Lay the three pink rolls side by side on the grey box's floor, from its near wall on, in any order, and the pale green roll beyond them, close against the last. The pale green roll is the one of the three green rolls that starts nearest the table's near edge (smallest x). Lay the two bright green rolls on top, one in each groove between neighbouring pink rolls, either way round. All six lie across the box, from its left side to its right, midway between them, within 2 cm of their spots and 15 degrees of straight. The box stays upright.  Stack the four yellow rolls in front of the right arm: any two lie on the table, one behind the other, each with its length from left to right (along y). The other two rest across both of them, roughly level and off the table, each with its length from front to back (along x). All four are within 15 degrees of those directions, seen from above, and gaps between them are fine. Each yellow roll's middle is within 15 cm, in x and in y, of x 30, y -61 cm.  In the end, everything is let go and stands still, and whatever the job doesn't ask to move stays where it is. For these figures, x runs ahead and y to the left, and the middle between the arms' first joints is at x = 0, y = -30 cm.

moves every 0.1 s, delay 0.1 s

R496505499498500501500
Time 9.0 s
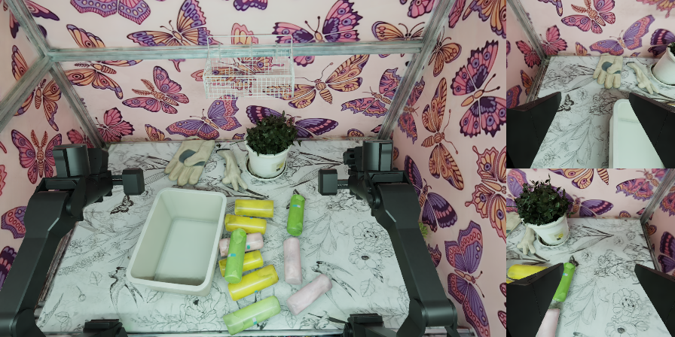C551 R558655371498566575600499503086 L410652369498562579600499503085

R485516496494499503500
R470533491488499506500
R458546483483499508500
R451556474479499507500
R450559464477499504500
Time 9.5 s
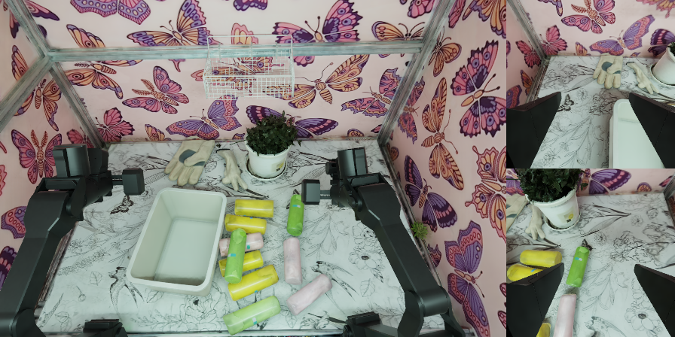C551 R545670366492578561600507504086 L410652369498562579600499503085

R454559456477500501500
R463555451478502497500
R472548450480502495500
R481538455484502493500
R489528465489501494500
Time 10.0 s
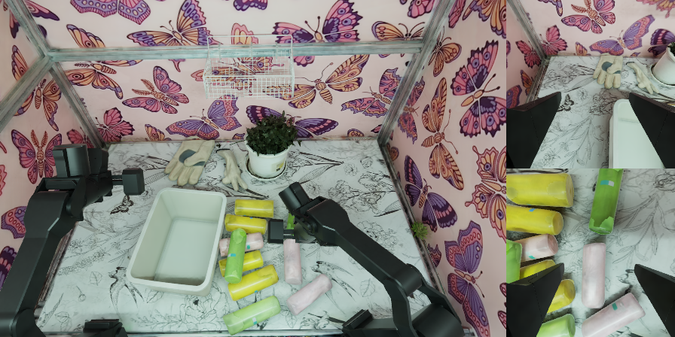C551 R527696343496596529600504499086 L410652369498562579600499503085

R494516478494501496500
R498506492
hold
hold
hold
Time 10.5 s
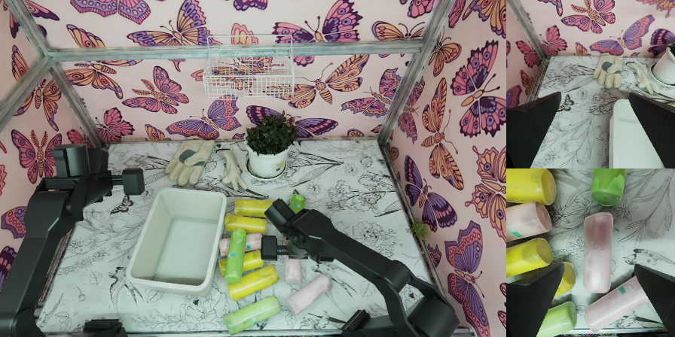C551 R525702335502598521600499498086 L410652369498562579600499502085

hold
R500505502500500500495 L500499500500499498500
R501512502500500500495 L499498500500498497500
R501515503500500500490 L499498500500497496500
R501515503500500500492 L499498500500497495500
R500515503500500500490 L499497500500496496500
R500515502 L499498500499497496500
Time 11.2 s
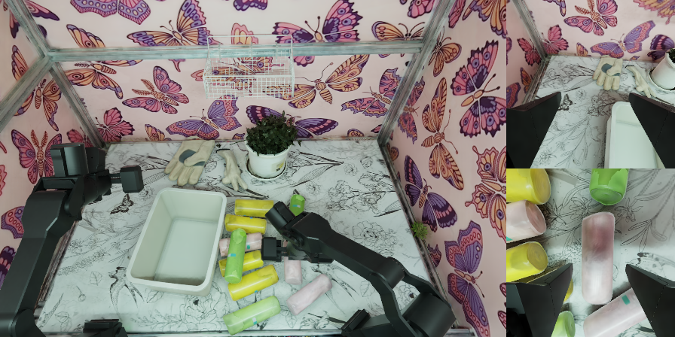C551 R525708336502598522600499497066 L410650369498561579600495506085

R500515502 L499498500499497495500
R500515502 L498498500500497495500
R500514502 L498495500500493491500
R501512502 L497492500499489486500
R501508502 L495489500499487484500
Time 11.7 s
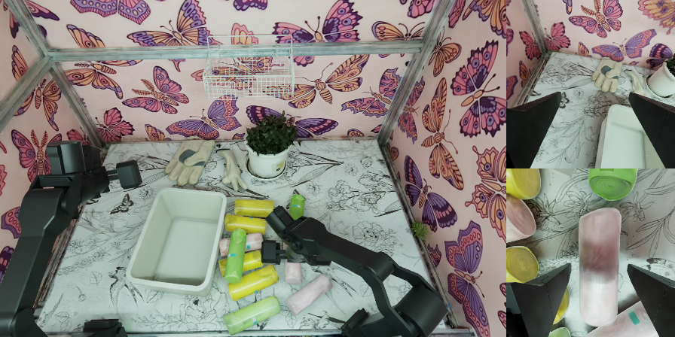C551 R526715338502598522600499497069 L409648369498562579597481517085

R500505502 L496491501499488483500
R499503501500500500495 L496490500500488483500
R500502500500500500495 L496490500500488483500
R500501499500500500490 L495490500500488484500
R500500499500500500490 L496490500499488484500
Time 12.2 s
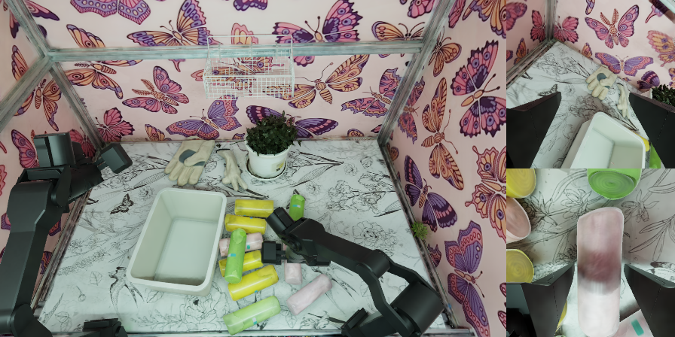C551 R526717338502598522600499497060 L407643369498562579584458535085

R500499500500500500495 L496490500499488483500
R500499500500500500490 L496490500500488483500
R499493500500499500490 L496493500500490487500
R501488499500498500490 L497494500500492490500
R500484499500497501490 L497496501499493491500
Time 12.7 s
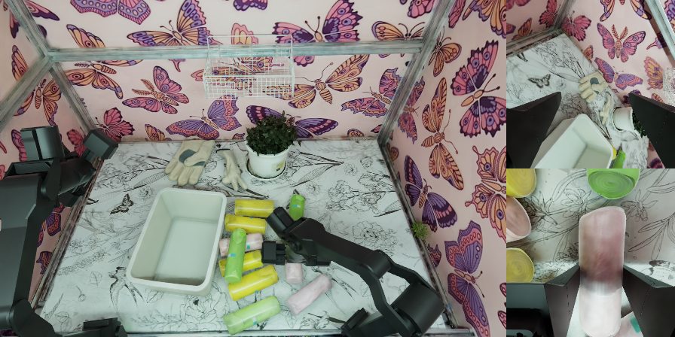C551 R526716338502598521600499497042 L404638369498562579563439549085

R500485499500497501495 L498496501499494491500
R501486498501495501490 L498496500499494492500
R501486497501493502495 L498495500500494492500
R502486496501492502495 L498496500500494492500
R503487497501493502495 L498496500500495493500
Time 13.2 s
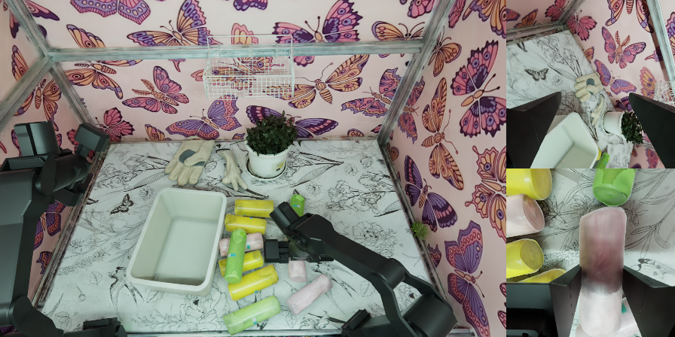C551 R526709337498597522600501506038 L403635369498562578549432555085

R501490498501495501505 L499496500500496494500
R501491498501494502500 L498497500499496494500
R502492497501493502500 L498497500500495493500
R503492497501493502500 L498496500500495493500
R502493496500493501500 L499498501499496494500
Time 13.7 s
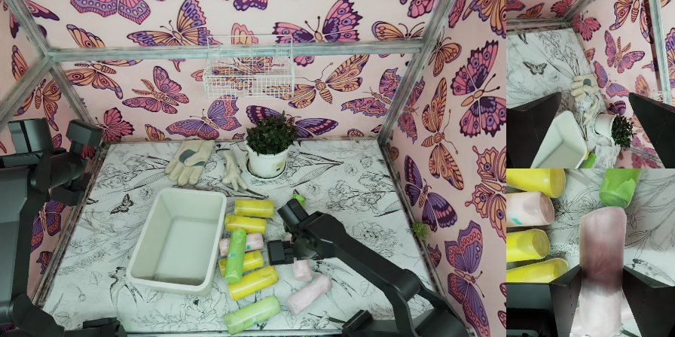C551 R527704335492597523598504517038 L402633369499562578537428558085

R502494497500494501500 L499496500500496495500
R501495497500495501500 L499498500500497495500
R502492496501491502500 L498495501500493491500
R504489494502486504500 L496492500499489486500
R503491495502488503500 L497493500499491487500
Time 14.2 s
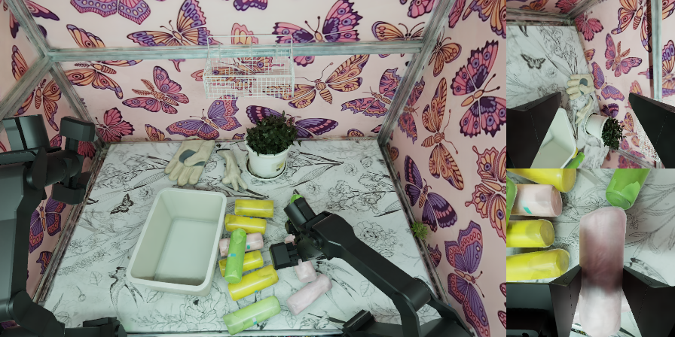C551 R528700333486597522595507529038 L401631369499562578523424561085

R502496496501493501500 L497495500500494491500
R501498497500496501500 L498495500500495494500
R501498498500497501500 L498496501500495493500
R501497498500496501500 L499496501500495493500
R501499498 L499499501499497496500
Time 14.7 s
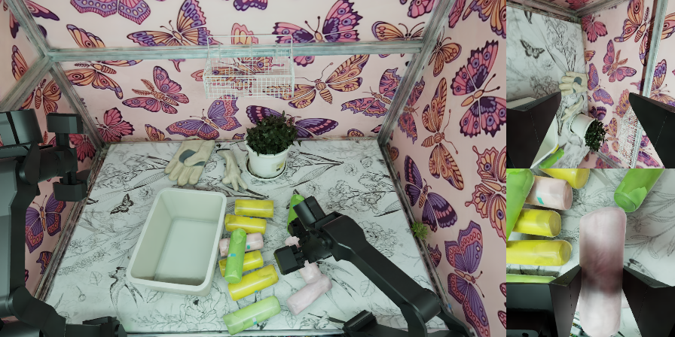C551 R529698332481596521591510540038 L399628369499562578504422562085

R500499500
hold
hold
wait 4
R498498501
R493494504500498501500
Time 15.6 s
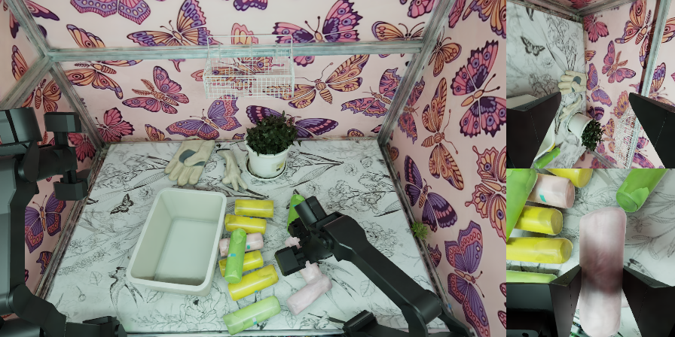C551 R529698332480596520590510542038 L399628370499563578501422563085

R485489507500494501500
R477484510501491502500
R470479512501488503500
R464475514501486504500
R458474514502484504500
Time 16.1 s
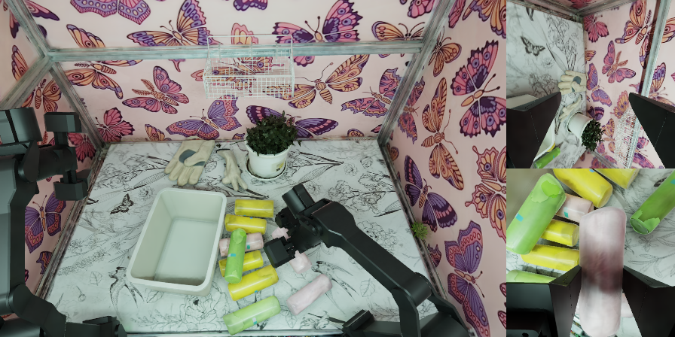C551 R519691336474595518584513553038 L399628370499563578501422563085

R452474513502482504500
R447474511502481505500
R443475508502480505500
R441477504502479505500
R439479500502478505500
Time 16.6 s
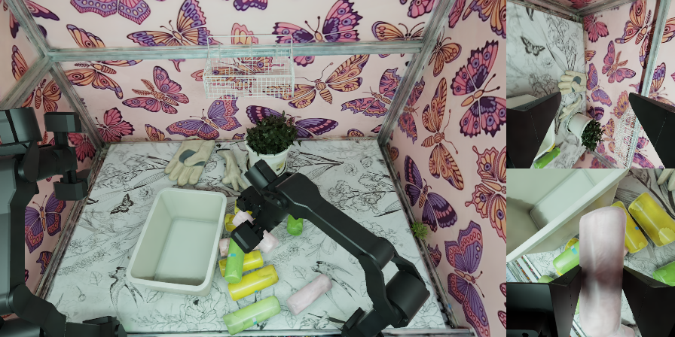C551 R493679341462592510561517577038 L399628370499563578501422563085

R440481496502479506500
R442486492501480506500
R445489488501481506500
R448492485502481505500
R454493484502483505500
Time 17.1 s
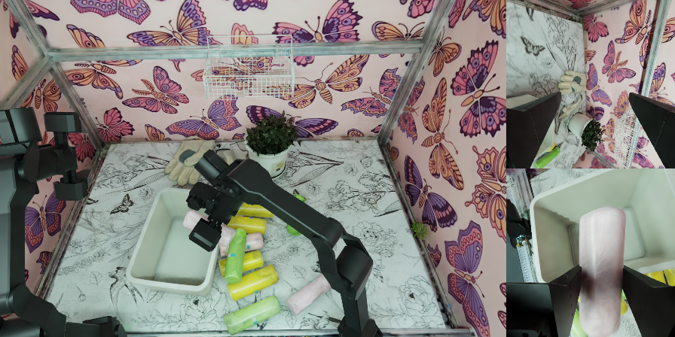C551 R463671338452588497529520594038 L399628370499563578501422563085

R460496483501485505500
R466497483501487504500
R473499486501489503500
R481499489501492503500
R490499493501495502500
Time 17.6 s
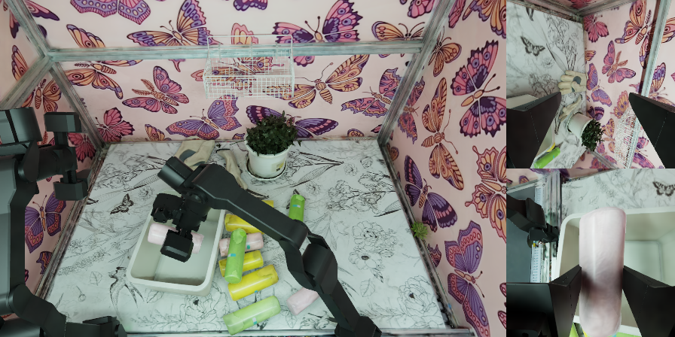C551 R445670329448584486504519598038 L399628370499563578501422563085

R496500498
hold
hold
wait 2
R500506501499501499500
R500512500498500497500
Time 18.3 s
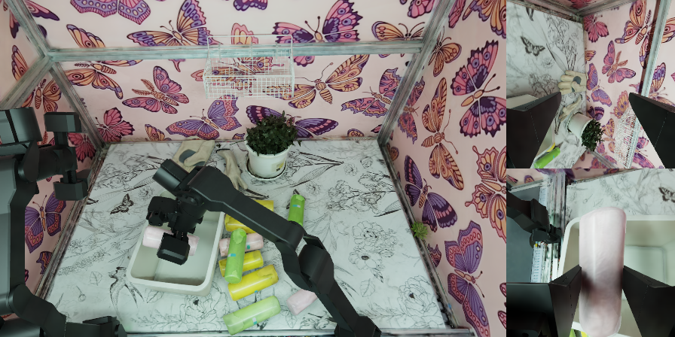C551 R444671328447584485502519598038 L399628370499563578501422563085

R500517500497500496500
R500514500498500496500
R500515500498500496500
R500515500497500496500
R500516500497500496500
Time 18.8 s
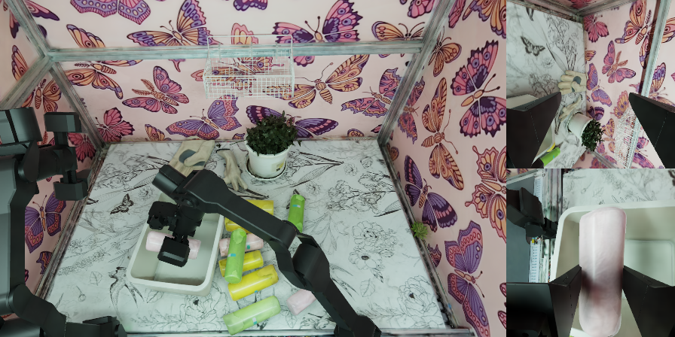C551 R444678329452586482504522597038 L399628370499563578501422563085

R500516500497500496500
R500515500498500496500
R500515501498501497500
R500515500498500497500
R500516500498500496500
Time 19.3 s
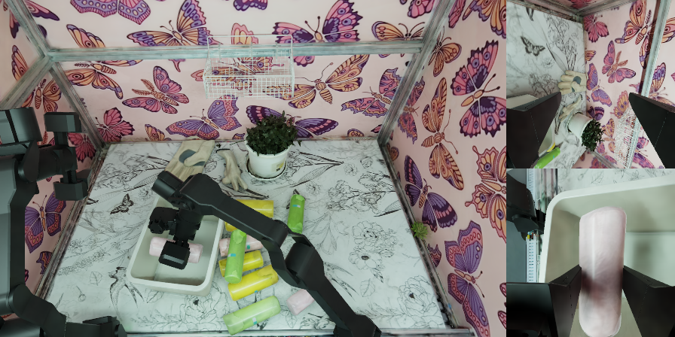C551 R444685329458588479506526596038 L399628370499563578501422563085

R500515499498500496500
R500515500497500496500
R500516501497500496500
R500515500498500496500
R500514500498500497500
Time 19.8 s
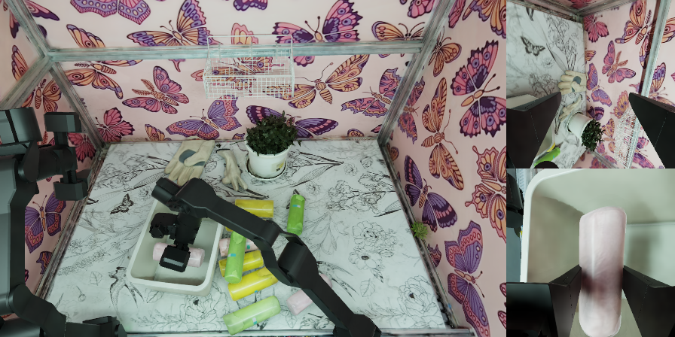C551 R444693329464590475508529595038 L399628370499563578501422563085

R500516499498500497500
R500515501
R500516500499500498500
R500516500498500497500
R500516500498500497500
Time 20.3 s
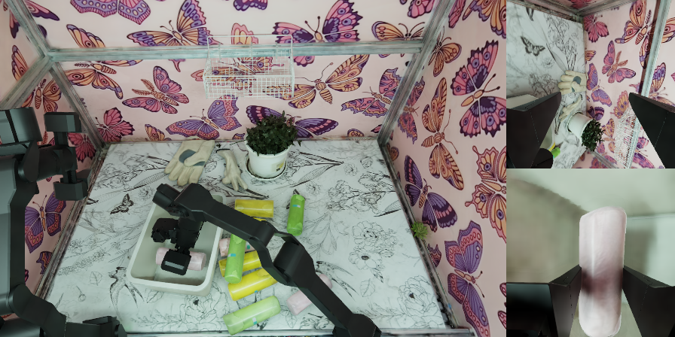C551 R445701329468591473509531595038 L399628370499563578501422563085

R500516500499500498500
R500515500499500498500
R500515500498500498500
R500515500498500498500
R500516500499500498500
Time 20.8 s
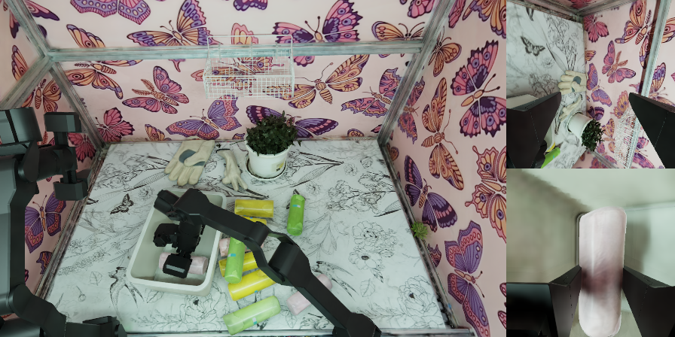C551 R445708328471591471510533594038 L399628370499563578501422563085

R500516500499500498500
R501516500499500498500
R500514501499500498500
R500511500
R500507501
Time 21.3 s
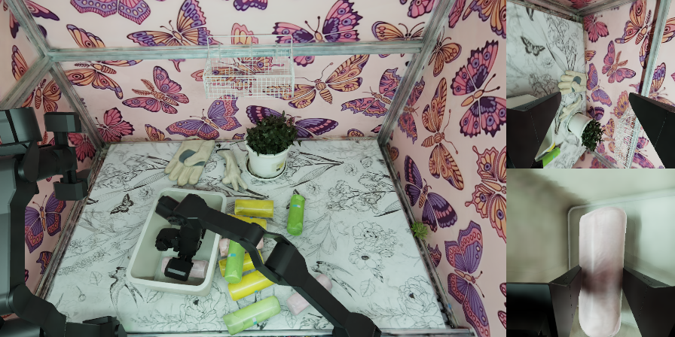C551 R445715328474592470511534593038 L399628370499563578501422563085

R500503500500500500514
R501501500500500500514
R500500500500500500509
hold
R501494502
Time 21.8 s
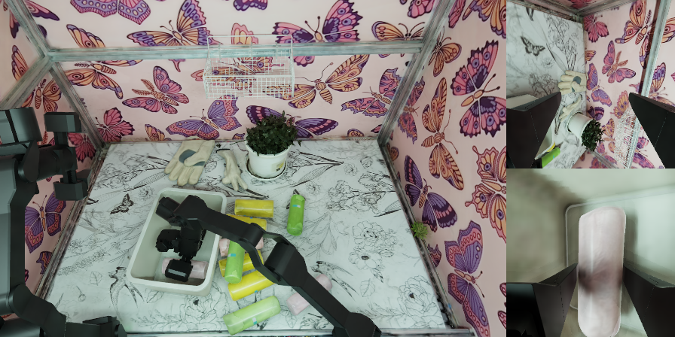C551 R445716329473592470511534593051 L399628370499563578501422563085

R502490504
R502485505501499500500
R502487505
R502487503502498502528
R502487503503497502528
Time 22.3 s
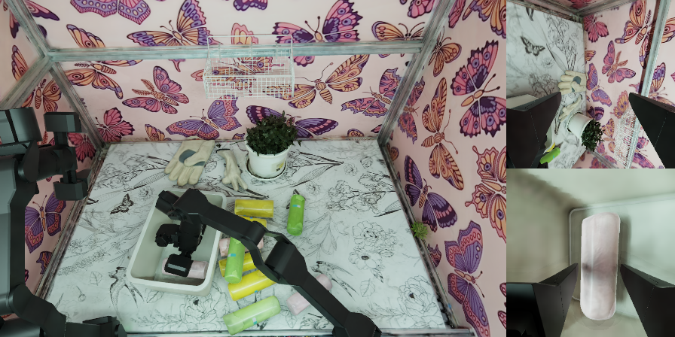C551 R445711330473592470510534594057 L399628370499563578501422563085

R502485503503496503516
R503486503503496503500
R503485503503497503500
R503485502504496502500
R504486501504495502500
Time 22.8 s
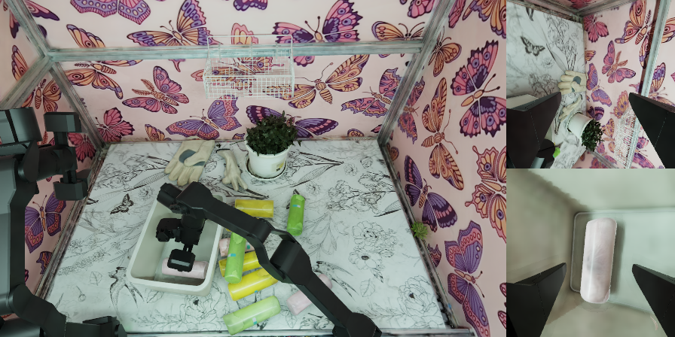C551 R447703332470592474503528596080 L399628370499563578501422563085

R504485500504494502500
R504486500504494502500
R504486500504494502500
R505486500504493502500
R505486499505492502500
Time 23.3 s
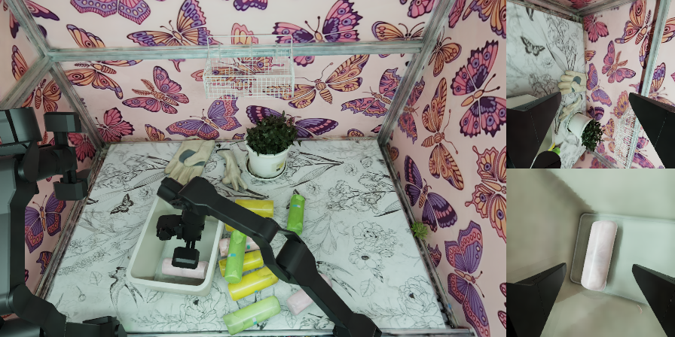C551 R448696332469592477493522597080 L399628370499563578501422563085

R506486498505492501500
R506486499505492501500
R506486497505491502500
R507487497505490501500
R507487496505490501500
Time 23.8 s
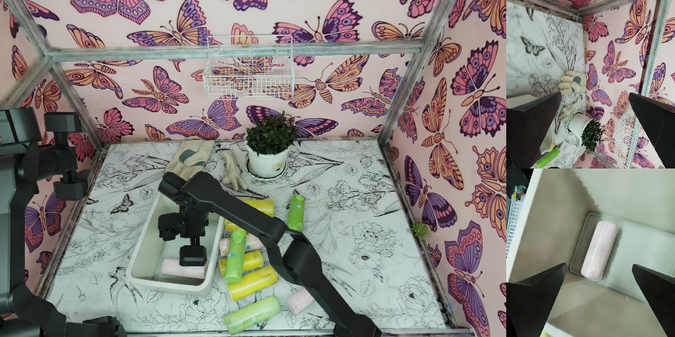C551 R452689331469593480476513596080 L399628370499563578501422563085

R507487495505490501500
R507488495505489501500
R508490495505489500500
R509489495505488500500
R509488494505487500500
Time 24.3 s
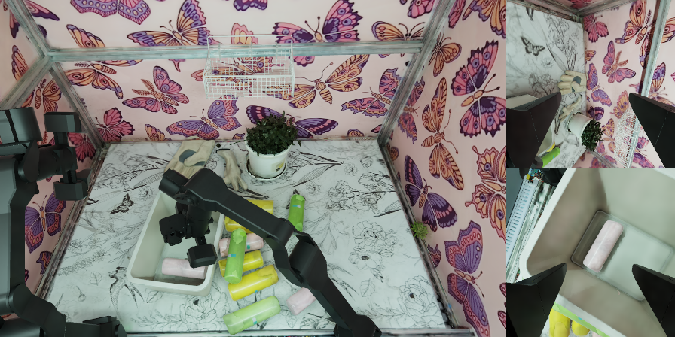C551 R455683329470594482460505592080 L399628370499563578501422563085

R508489494506487500500
R506492494505490501500
R505493496504492501500
R503497497502495501500
hold
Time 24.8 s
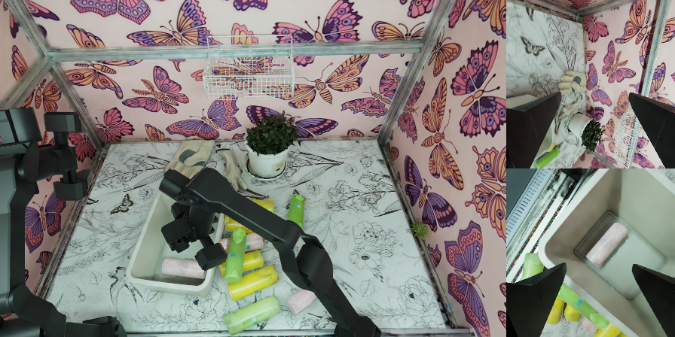C551 R459679327471594484444497583080 L399628370499563578501422563085

hold
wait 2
R502500501
R508500504500500499500
R517500508
R527501511500500498500
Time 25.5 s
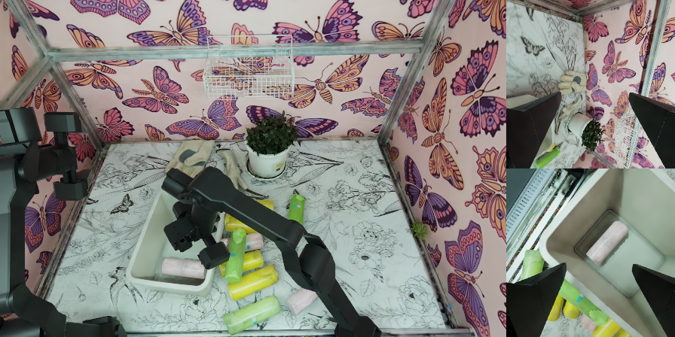C551 R461679328472595484444498583080 L399628370499563578501422563085

R535502513501500497500
R542503513501500497500
R549505513501500496500
R553506509500500497500
R558509505499500496500
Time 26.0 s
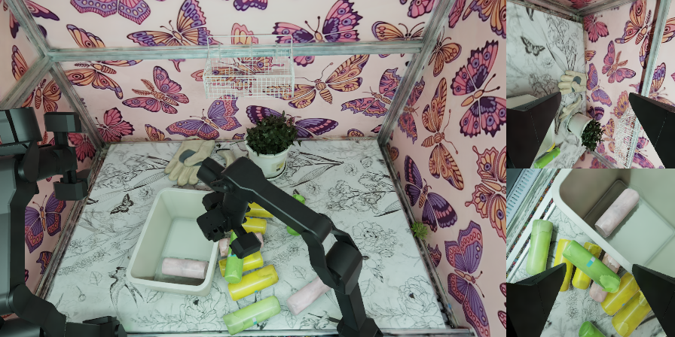C551 R481679334476596484444499583080 L399628370499563578501422563085

R560512500499500496500
R561515494499500496500
R560516489499500497500
R557518484498500498500
R553520480497500498500
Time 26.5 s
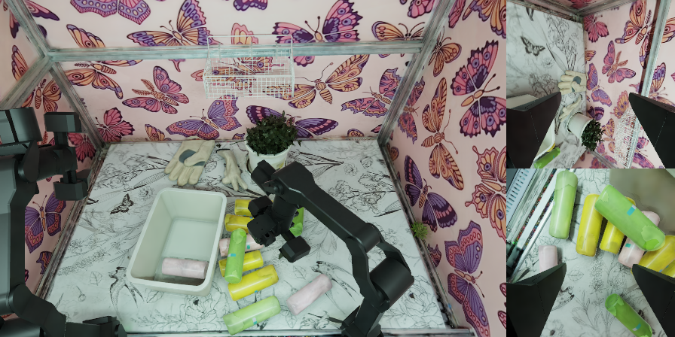C551 R511685332481597483445504583080 L399628370499563578501422563085

R548520477498499498500
R541520475498499498500
R535519475498500499500
R529518477498500500500
R523515481498500499500
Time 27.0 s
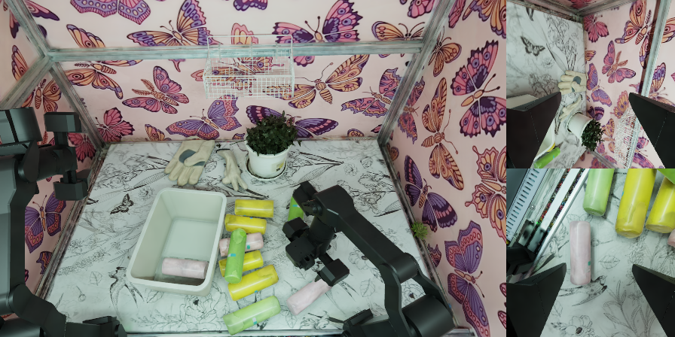C551 R532694321483596479445509583080 L399628370499563578501422563085

R516511485
R509507491
R503503496
hold
hold
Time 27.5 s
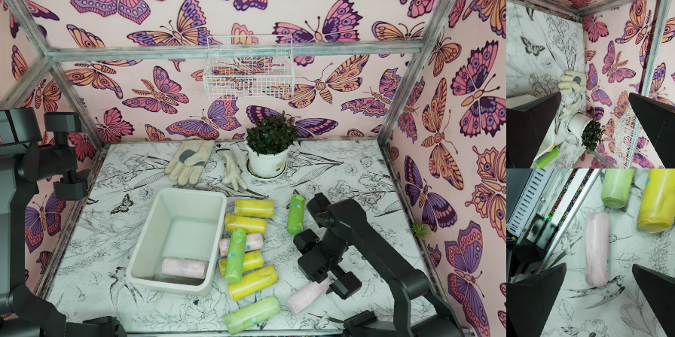C551 R538698316483596478445510583080 L399628370499563578501422563085

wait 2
R499506499499499500495
R499512498499499500495
R498515497499500500492
R498515497500500500495
R497515498
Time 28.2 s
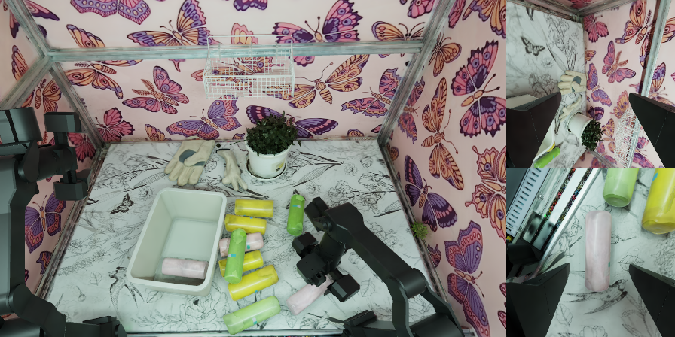C551 R537703315484596477444510582063 L399628370499563578501422563085

R497515498500500501505
R497514497
R497514497
R498515497
R498515497
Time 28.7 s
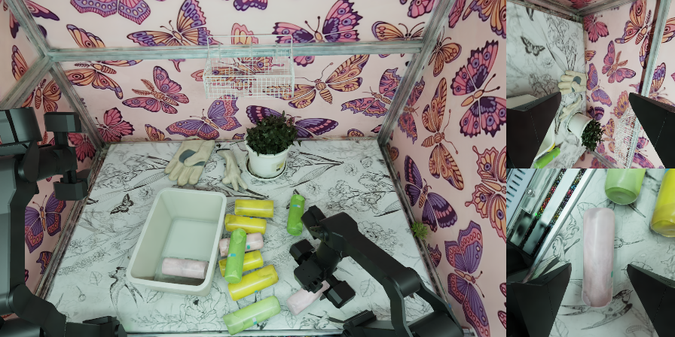C551 R536710313483596477443510582068 L399628370499563578501422563085

R497515497
R497514497
R497514498
R498510498
R499506499
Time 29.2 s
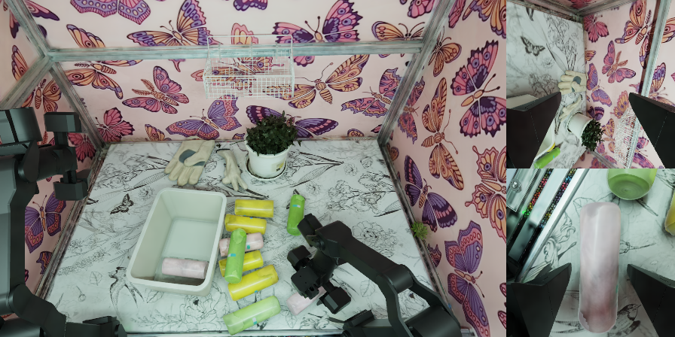C551 R535717312483596478443509582068 L399628370499563578501422563085

R499504499
R500503499500500500495
R500502499500500500495
R500500499500500500490
R500500499500500500490
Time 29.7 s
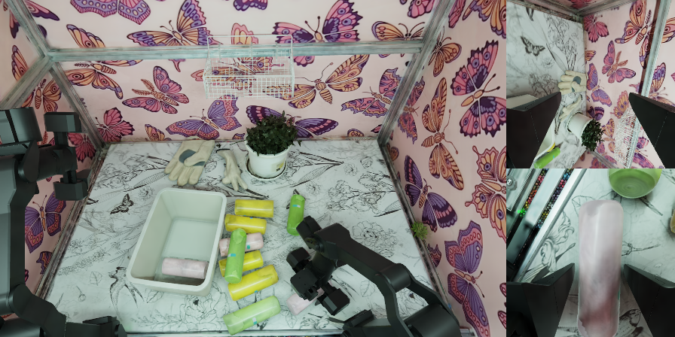C551 R535718312483596477443509582060 L399628370499563578501422563085

R500500500500500500495
R499499501500500500490
R500493500499500500490
R500487500500501501490
R500485500500501501490
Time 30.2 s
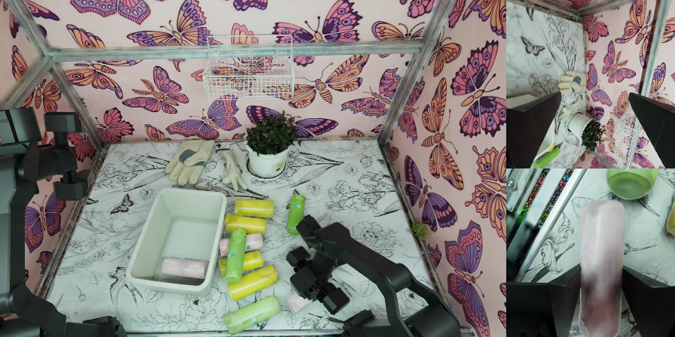C551 R535716312483596477444509582040 L399628370499563578501422563085

R500486501500501501490
R501486501500502501490
R502485500500504501490
R503485500500504502495
R503485500500504502490
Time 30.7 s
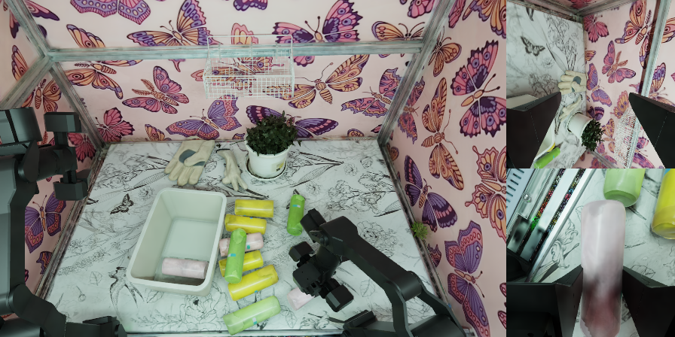C551 R535708312480596478447508585034 L399628370499563578501422563085

R504485500500505503495
R505485499500506503495
R506486499500507503495
R506487499500507503505
R506488499500506503500
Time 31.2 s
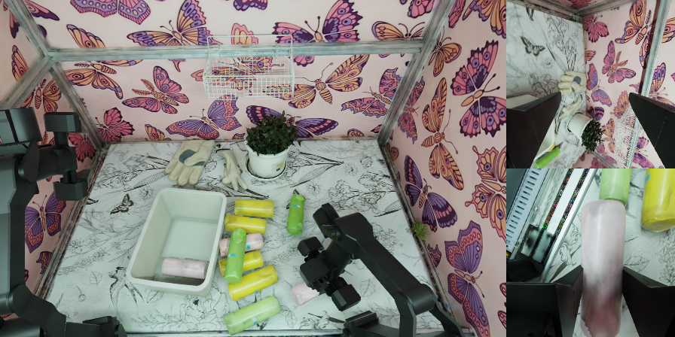C551 R538702312474595480455507589034 L399628370499563578501422563085

R506490498499506503500
R503494499500504502500
R500498500
hold
hold
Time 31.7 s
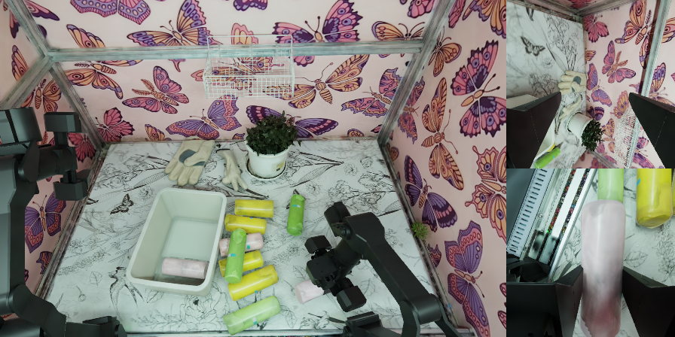C551 R539699311470594481461506592034 L399628370499563578501422563085

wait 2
R499498502
R496495507501501500500
R491490515501503500500
R485485524502504499500
R478482531502506500500
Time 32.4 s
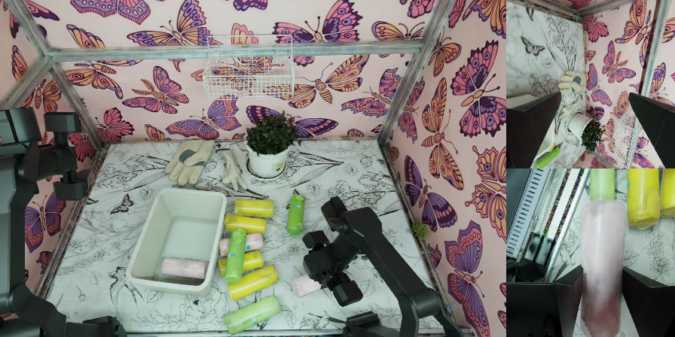C551 R537696315470594483463505593034 L399628370499563578501422563085

R472479536503507500500
R465477539503508501500
R457475540503508502500
R450475540503509503500
R443476537503509504500
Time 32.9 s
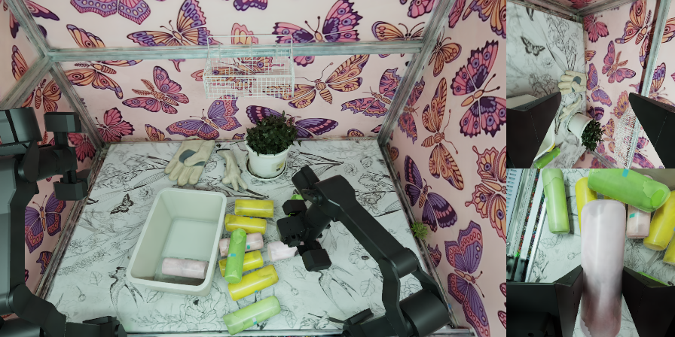C551 R517684336467594492477500597034 L399628370499563578501422563085

R437477533502510505500
R433479528501510506500
R429481522500509507500
R429483515499509507500
R430486508498509508500
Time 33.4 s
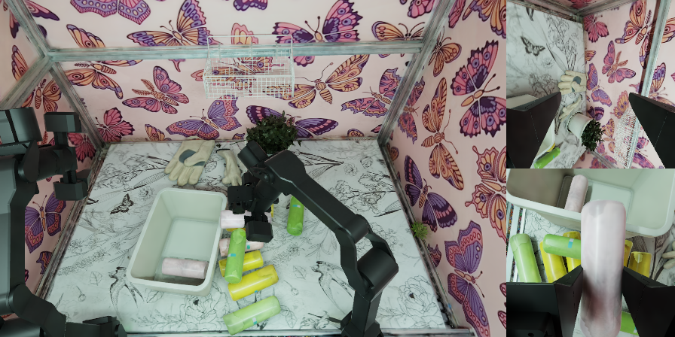C551 R483675349458591500493497600034 L399628370499563578501422563085

R433488501498508508500
R437491497498507508500
R444493493497506507500
R453494491497505506500
R462496490497504505500
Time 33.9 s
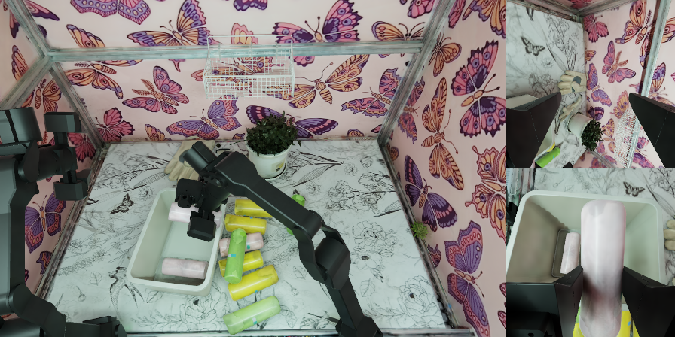C551 R455672347448586502504501600034 L399628370499563578501422563085

R472497492498502504500
R484499495498501502500
R494499499
hold
hold
